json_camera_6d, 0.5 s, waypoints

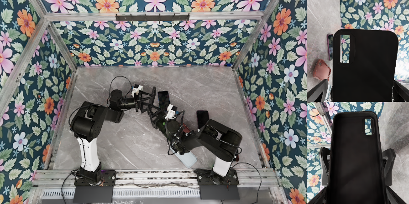R -15 43 909, -60 -67 43, 2 52 85, 75. L -11 -4 938, 99 -9 5, 0 -53 -85, 95. Camera 970, -1 -51 -86
{"right": {"position": [-0.015, 0.043, 0.909], "rotation": [0.797, -0.524, 0.300, 0.024, 0.524, 0.851], "gripper": 0.075}, "left": {"position": [-0.011, -0.004, 0.938], "rotation": [-0.105, -0.841, 0.530, -0.004, -0.533, -0.846], "gripper": 0.095}}

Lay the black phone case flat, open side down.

{"right": {"position": [-0.015, 0.043, 0.909], "rotation": [0.797, -0.524, 0.300, 0.024, 0.524, 0.851], "gripper": 0.058}, "left": {"position": [-0.012, -0.009, 0.940], "rotation": [-0.135, -0.838, 0.529, -0.005, -0.533, -0.846], "gripper": 0.092}}
